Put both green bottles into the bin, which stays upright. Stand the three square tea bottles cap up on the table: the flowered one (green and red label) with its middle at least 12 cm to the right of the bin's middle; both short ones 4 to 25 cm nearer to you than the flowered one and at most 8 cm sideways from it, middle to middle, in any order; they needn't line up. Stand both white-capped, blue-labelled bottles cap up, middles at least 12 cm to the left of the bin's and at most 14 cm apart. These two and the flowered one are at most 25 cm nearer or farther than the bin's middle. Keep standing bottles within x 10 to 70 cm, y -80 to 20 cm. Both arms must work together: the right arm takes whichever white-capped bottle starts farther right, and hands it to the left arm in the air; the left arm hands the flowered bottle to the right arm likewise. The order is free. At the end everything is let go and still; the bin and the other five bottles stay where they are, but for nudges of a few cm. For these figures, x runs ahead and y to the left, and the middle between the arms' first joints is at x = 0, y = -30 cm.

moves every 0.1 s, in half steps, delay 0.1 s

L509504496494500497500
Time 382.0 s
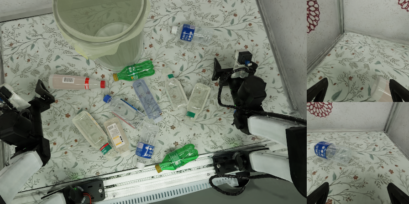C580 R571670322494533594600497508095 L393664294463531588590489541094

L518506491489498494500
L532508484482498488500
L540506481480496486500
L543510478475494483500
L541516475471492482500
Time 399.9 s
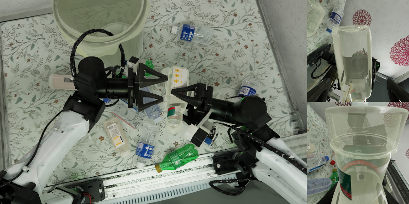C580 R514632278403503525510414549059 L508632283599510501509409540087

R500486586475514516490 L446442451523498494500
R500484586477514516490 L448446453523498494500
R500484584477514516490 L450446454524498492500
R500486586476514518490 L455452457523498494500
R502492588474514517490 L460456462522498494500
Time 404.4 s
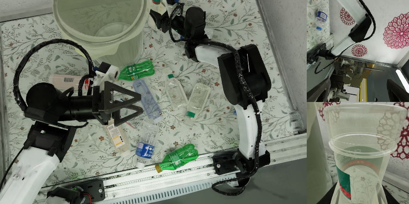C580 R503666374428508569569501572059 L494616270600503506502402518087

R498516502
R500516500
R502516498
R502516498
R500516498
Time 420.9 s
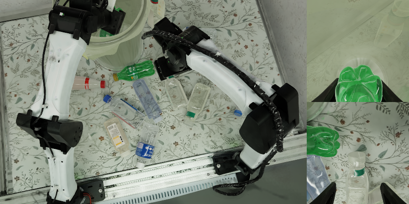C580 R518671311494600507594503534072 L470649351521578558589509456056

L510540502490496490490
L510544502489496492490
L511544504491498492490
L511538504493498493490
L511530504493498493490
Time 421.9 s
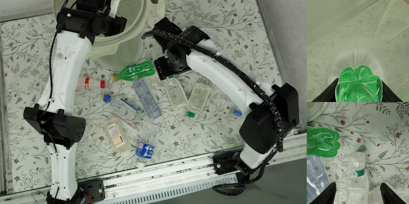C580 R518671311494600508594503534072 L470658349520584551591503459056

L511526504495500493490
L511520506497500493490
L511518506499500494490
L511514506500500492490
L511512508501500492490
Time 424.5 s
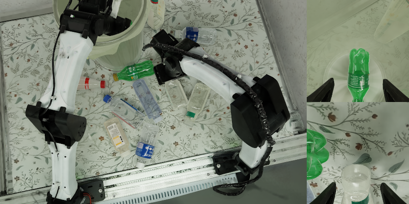C580 R517687311494600507594503534072 L471660351523582552592500460075

R493512503502498500492 L502354513540508502500
R496508501500498500484 L498372510535506500500
R496508499500498500484 L497376506534506504500
R498508498498498500484 L496382501533508506500
R498508498498498498484 L494380497533508508500
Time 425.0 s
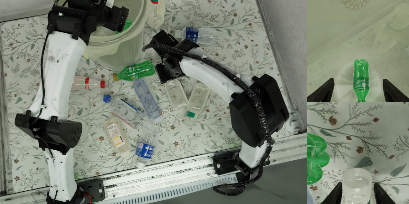C580 R516688312493599508594504534049 L472644353525573563590506457075

R498506498498498498484 L492366488535508511500
R498506498498498498484 L489362482534508515500
R498506498498498500484 L490374480532508514500
R498506498498498500492 L487378473531510518500
R498506498498498500492 L486374465530510522500
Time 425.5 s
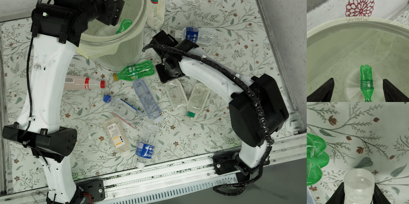C580 R516688312494599508594503534042 L471627352525565572588516455075

R498506498500498500492 L488396467525508519500
R498494498 L489402463523508521500
R498484498 L492406456520510522500
R500462508501506506490 L492402448521512526500
R500440520503512515490 L491392439523514529500
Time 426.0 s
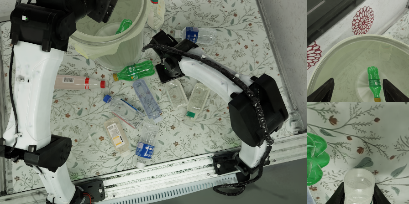C580 R516688312494600508594503535042 L469614347523558578583530452075

R498418540508516522490 L490386435525514529500
R493402556514520531490 L488390435525514531500
R497410550515518527490 L490414447519510526500
R496424534514512521490 L493438460514508521500
R492432521513506517490 L494452468512506514500
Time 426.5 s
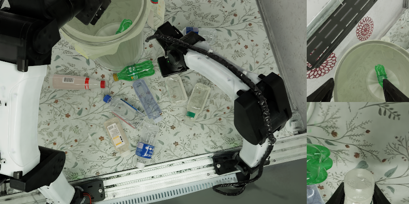C580 R517683316488599508595509529042 L467598339523552582573547450075

R490436519513504515490 L495458471510504512500
R490436519513504515490 L495454471512504510500
R490436519514506513490 L495454471510504510500
R493442517512504512490 L499462475509502508500
R495456515508504510490 L499466482509502506500
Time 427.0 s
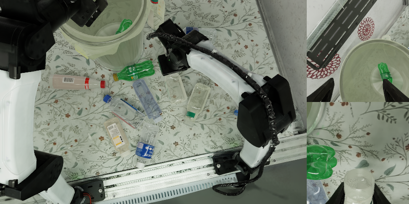C580 R516679317484598511595512528042 L466595336522551583569552450075

R500480510505502505490 L499468482507500505500
L499468484507500503500
R502506498 L499468484507500503500
R501506496 L499468484507500503500
R501506496 L499468484507500503500
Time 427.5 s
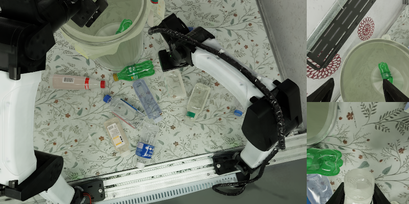C580 R515674319481597515595515527042 L467595336521552583568553450075

R501506496 L499472485506500501500
R501506496 L498480491
R501506496 L498494498
R501506496 L500506502
R503506496 L499512504
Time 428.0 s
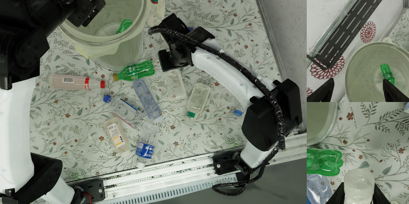C580 R515674319481597515595515527042 L467590334521548585568555452075

R503506496 L499512504
R502504498 L501510506
L501508506
L501508506
L499508506
L501510506
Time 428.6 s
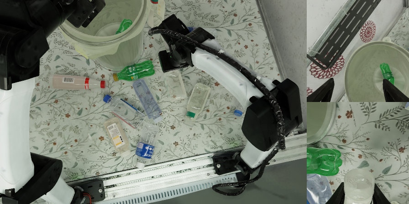C580 R515675318481597514595514527042 L467590333521549585568555451075

L501510506
R496488509507498507490 L499510506
R490476519514494513490 L501510506
R486458530522490523490 L501510506
R482438541531486532490 L501508506
R478428549537484540490 L499508504
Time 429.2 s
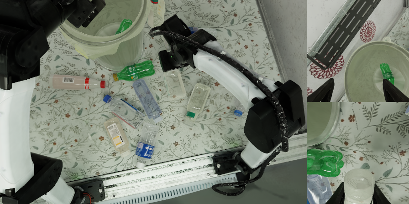C580 R515674320476595518594518529042 L467590334521549585568555451075

R476428550541480542490 L500504502
R472432550543478541490
R472432550545476541490 L500496498
R474432550547474542490 L500496498
R477428548549474542490 L500496500
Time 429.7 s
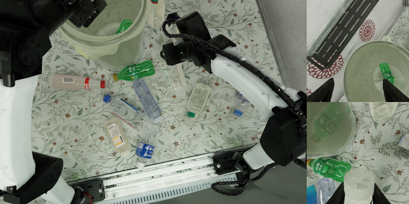C580 R514666327455583534586530542042 L467591334521550584567555451075

R479424547551472542490 L498496500
R477420545551472540490 L498496500
R478420543553470541490 L500496498
R480420541555470541490 L500496498
R483422535556470539490 L500494498
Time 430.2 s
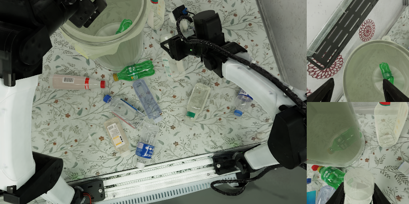C580 R513660334435562543573536558042 L467592334521550584567555450075

R483426533556470537490 L498492498
R484434530556472535490 L500492498
R485448526552472534490 L498492498
R488468522549472530490 L499492496
R490474520548474527490 L498492498
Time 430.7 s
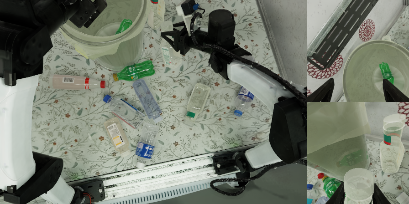C580 R513651339419534547557531576042 L467592334521550584567555450075

R491474517548474525490 L501492496
R489472514548474525490 L501492496
R488476510546476525490 L498492498
R486480510544476525490 L498492498
R478482508544478525490 L498494498
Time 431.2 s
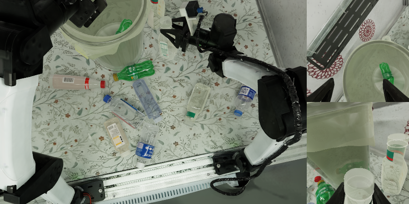C580 R511651343410512541543520588042 L467592334521550584567555451075

R470480509546478525490
R466488506541484520490 L500504498
R467496500532488516490 L500504498
R470502496524490513490 L500504498
R474502495517492509490 L498504500
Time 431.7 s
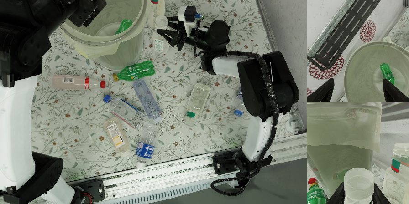C580 R507653345406495534534507594042 L467591334521549585568555451075

R484508497513494507490 L500504498
R492510499509498504490 L500504498
R496516501507498503490
R496520501
R496520501
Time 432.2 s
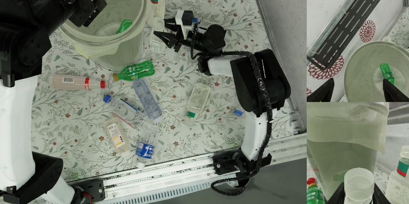C580 R505655345406491532532503595042 L467591334521549584568555451075

R496520501
R495518503
R495516503
R495512503
R496508501
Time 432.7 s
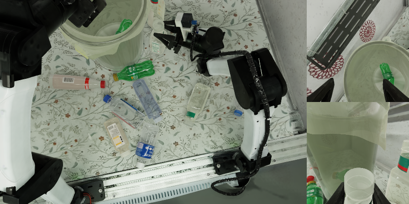C580 R505657345406491532532503595042 L467591334521549584568555451075

R496506501
R496506501
R496508501
R496506499
hold
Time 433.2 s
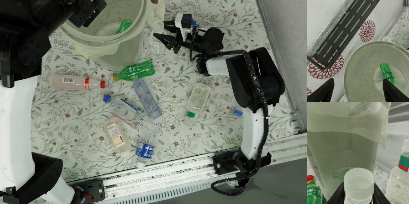C580 R505658345406490531531502595042 L467591334521549584568555451075

hold
hold
hold
hold
hold
R500502502498500500532 L514510492498502502500
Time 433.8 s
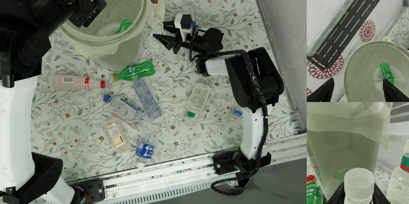C580 R504658344405490530530502595042 L467591334521549584568555451075

R502500502498500500532 L527520485493502505500
R500500500498500500521 L548530474488504508500
R500504500 L563532467486506510500
R509502498 L566544462484504511500
R517500495 L562550463482502511500
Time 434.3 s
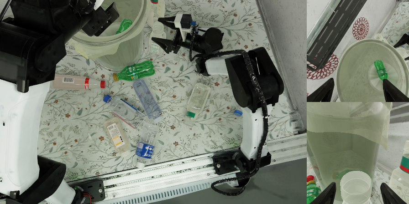C580 R504658345405489530530502595073 L474596330522555580563555445075

R539494487 L558556464481502513500
R557488480 L556560464479502512500
R577474480 L556566464479500514500
R585450482508504501500 L557572466479500514500
R581432489514506501500 L557582468477500516505
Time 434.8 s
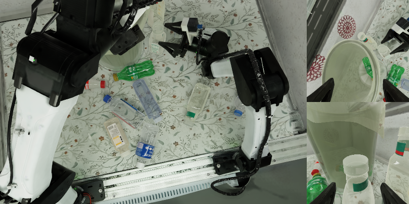C580 R512662343405493531531507595073 L487602321521564574557554438075

R578430495516506501500 L556592472476502518505
R574434508516508501500 L554598476474502517500
R574442516512510500500 L554604476474502519500
R571446524510514500500 L549608477474500521500
R568444529510514500500 L545612478474500521500
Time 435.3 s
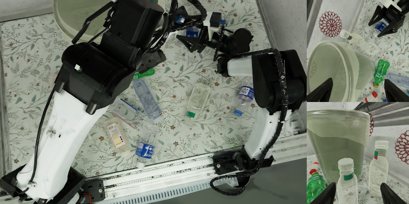C580 R529653346408490538538501593073 L499614312517574565549551429079

R559444532510514500500 L534616484473502523500
R551444532510512500500 L524620490471502523500
R533454519508508500500 L515624497471502525500
R519460508506506499500 L510628500471502525500
R510466500 L504624501473502525500
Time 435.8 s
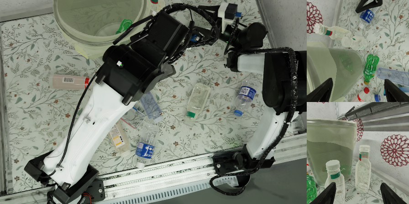C580 R537650351410489543543499590073 L504630310510584554542546422079

R508468500 L500618500473504525500
R508468500506502499500 L496620501473504525500
R508470500506502499500 L491624504472506527500
R506472499506502501500 L486620508473508525500
R506484499 L484608507475508524500
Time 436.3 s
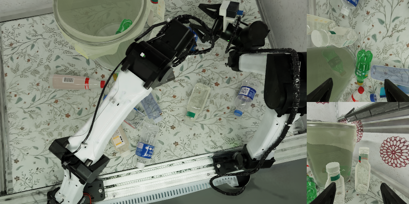C580 R537647351411488543544498590073 L504650310500591541536538415079

R504496501 L485578505483506517500
L480568508485506515500
L478562508485504513500
L478570508483504513500
L480574508483504513500
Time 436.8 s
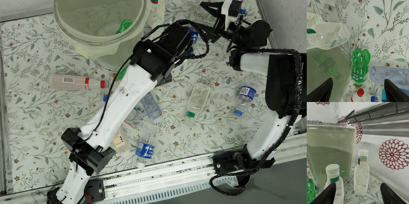C580 R538645351411488544544497590073 L502660311494594534531534411079

L485560503486504512500
L487548502488504510500
L487542502488504508500
L487544504488504508500
R500504500 L483548503488502508500
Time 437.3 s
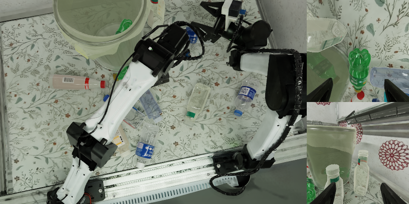C580 R538645351411487543544496590073 L501665313491595531528532410079

R500504500 L483550503488502510500
R500504500 L485550501488502510500
R500504502 L488550500488502508500
R500504502 L488544498488502508500
R500504502 L488536498491502506500
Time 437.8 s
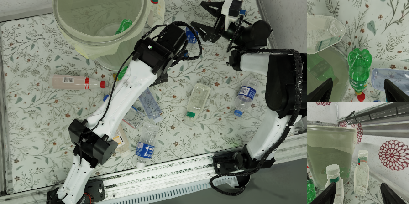C580 R538645351411487543544496590073 L499668313490595529528531409079

R500504500 L490534498491502506500
R500504500 L490534498491502506500
R500504500 L491534496491502506500
R500504500 L493530497491502506500
R500504500 L494520497493502503500
L498506498
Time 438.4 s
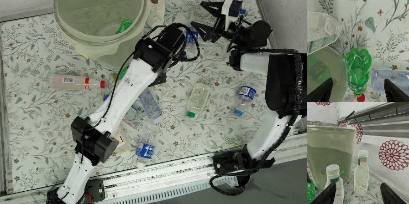C580 R538645351411487544544496590073 L498672313487596526526528408079

R500504500 L498496498
R500504500 L500494498
R500504500 L500496498
R500504500 L500496498
L500496498
L500496498
L500494498
L502492500
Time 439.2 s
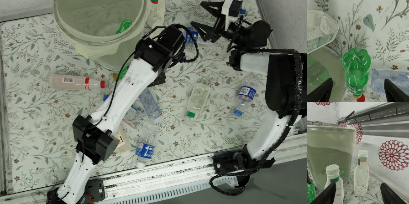C580 R538645351411487544544497590073 L498674313486596524525527407079

L502490500
L502490502
L502490502
L499502508504498501500
L497514514504496501500
L494534519506496501500
L491552525506494501500
L489564526504496501500
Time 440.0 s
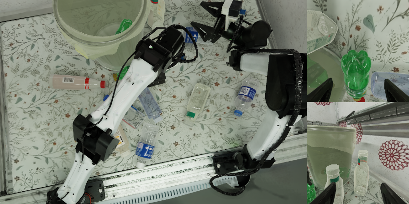C580 R538645351411487544544497590073 L497677313486596524526527407079

L494558533506496499500
L498550532508498500500
L499552526
L499552518
L497548516
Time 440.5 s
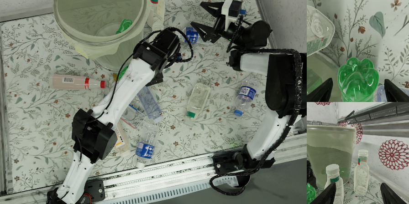C580 R538645351411487544544497590073 L496684317488596526528529408079

L496542511499500504492
L495544507497500506492
L493544503497500507484
L494544501497500507484
L494544501497500507484
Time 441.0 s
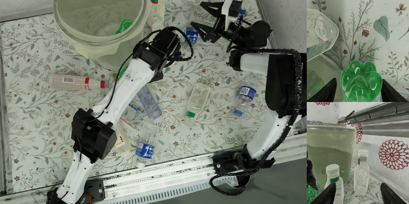C580 R538645351411487544544497590073 L497684319489595528528530409063

L494544501495500507484
L494542501495500507484
L494540499495500507484
L493540497495500507492
L493540493493500505492
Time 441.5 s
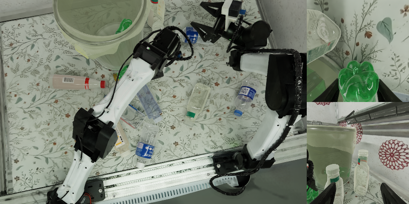C580 R538645351411487544544497590073 L497684320488595529528531409055

L493528493493500505492
L493518493493500505490
L495490485493498505490
L497462475495498505490
L499438461497496506490
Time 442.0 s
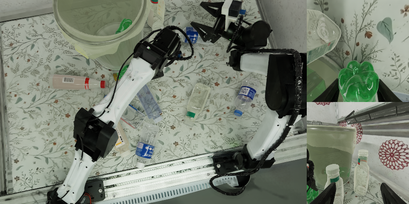C580 R538645351411487544544497590073 L497684320488595529528531409055

L501416451501492506490
L504416460504492503490
L508418471507496497490
L507420485507496493490
L503420493510496492490
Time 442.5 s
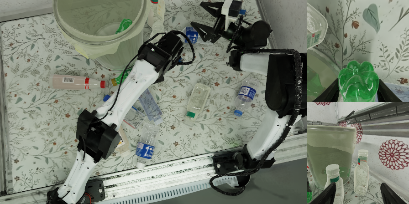C580 R538645351411487544544497590073 L496683314481595524528528408055

L505424495510496492490
L507424497512496492490
L506428499512498492490
L508442501509498494490
L508466501507500495490
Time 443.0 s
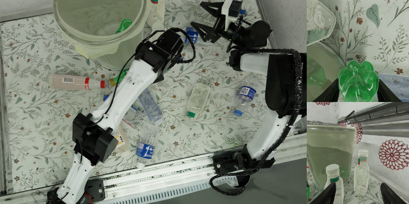C580 R538645351411487544544497590073 L495676313483595526530530409055

L506492501
L501510496
L498516498
L498514500
L500508502
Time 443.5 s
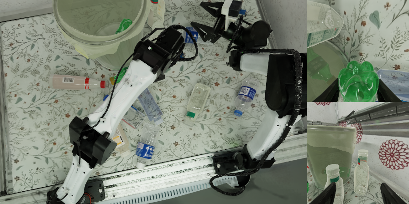C580 R538645351411487544544497590073 L496673313484595528530531410055

L502506502
L502504502
L500504502
hold
hold
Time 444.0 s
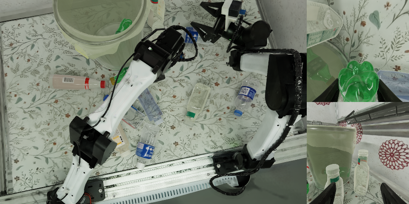C580 R538645351411487544544497590073 L496673313484595528530532410055

hold
hold
R498504491492508499500 L500482492500500498490
R497508483486514497500 L501464482
R493506472478524496508 L503436472501498494490
R494482468483530495508 L505412462504498491490
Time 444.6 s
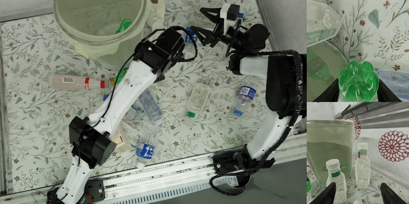C580 R539651349413493549548506587074 L496673313484595528530531410055

R490464476493524495500 L503420464504498491490
R492470480495524493500 L501418464504498489490
R497486483489528492500 L497424463502498488490
R497494475485528491500 L495430462500498490490
R493488472487528491507 L493424462502500488490
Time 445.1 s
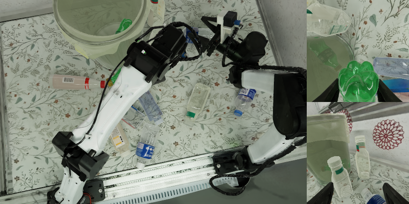C580 R538652343422504562562516577080 L496656308489593534533536412055

R495484473487528491507 L493418462502502488490
R499488473487528491500 L493418464505504487490
R501490472485528491500 L492414468507504487490
R502494470483528491500 L491412470511506486490
R502496470483528491500 L493416472510508488490
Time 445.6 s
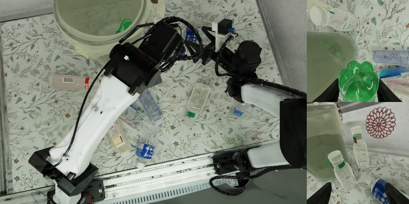C580 R537654336433517572574521563086 L494641303495592539535538414055

R502496468483528493508 L492412478513508486490
R504498466481530492508 L489412482514510488490
R506500467481530494500 L490416486516510489490
R507500463481530494500 L487408491521510488490
R509502461481532494500 L484400497523510486490
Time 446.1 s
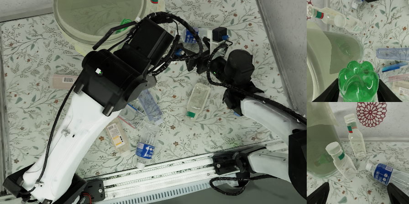C580 R536656329447532578585524548094 L492625300502588548535545417055

R509502461481532494500 L485402505525510486490
R511504455479534492500 L482404519529510485490
R514508448477538492500 L478408530529510487490
R516504458483532493500 L488426530525508488490
R520504457481534492500 L494428544529510487490
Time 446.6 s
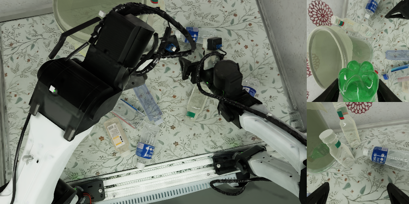C580 R535660319463547580593523529094 L488609301509579561534554424055

R522508451479538492500 L498434555529512487490
R517502442479542492500 L495434570532512484490
R516494440481542492500 L494428582536510480490
R523488443483546493500 L502440594535510478490
R527492442483546491500 L510450600533512478490
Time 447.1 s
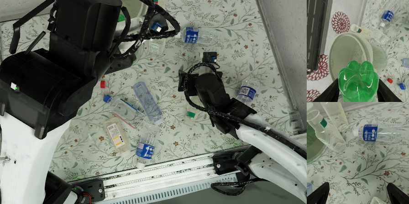C580 R537666306486565575598517504094 L483597311517566573537564433055

R528494440485544491500 L516466607529510475490
R530496439486544489500 L517486613526508472490
R530500439488542490500 L514506610516502468490
R530504439488542488500 L510518606511500463490
R530504439488540488500 L504534598502492460490
